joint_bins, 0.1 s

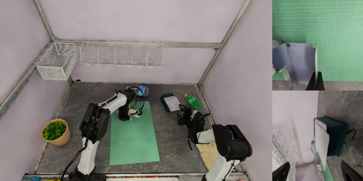R joints 4 110 35 59 -16 86, 455 -224 91, 90 34 -26, -25 -9 -97, 92. L joints -23 119 93 -64 -1 59, 364 156 59, -2 1 -100, -99 -15 2, 1. Camera -95 85 881, 66 1 -75, 7 -100 6

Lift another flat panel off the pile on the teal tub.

128 128 128 128 128 128 254 128 128 128 128 128 128 0
